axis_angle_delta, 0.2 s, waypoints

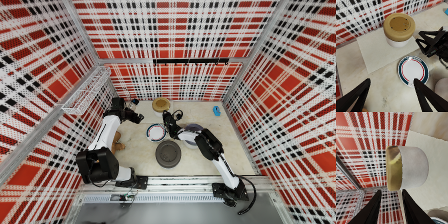R 491 138 122, 92 35 -16, -14 -9 -99, 42. L 385 327 209, 61 -27 -75, -42 -91 0, 91. Camera -49 62 796, 64 6 -77, 8 -100 -1

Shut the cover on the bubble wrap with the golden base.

right position: -1.9 -2.5 6.9; rotation: -0.61 -0.41 0.68 13.4; gripper: 4.2
left position: 0.0 0.0 0.0; rotation: -0.48 0.44 -0.76 0.1; gripper: 9.2
